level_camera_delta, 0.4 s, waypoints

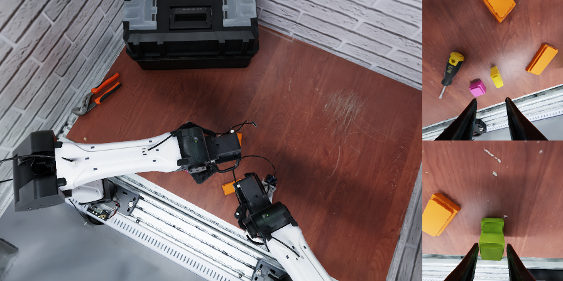R 115 725 -58, 0 100 -1, 89 0 -46, 43. L -40 671 77, -1 100 -1, 62 -1 -78, 45. Camera 754, -1 97 22, 100 1 0

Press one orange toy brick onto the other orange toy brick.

R502482497504502501501 L532502485500511500507
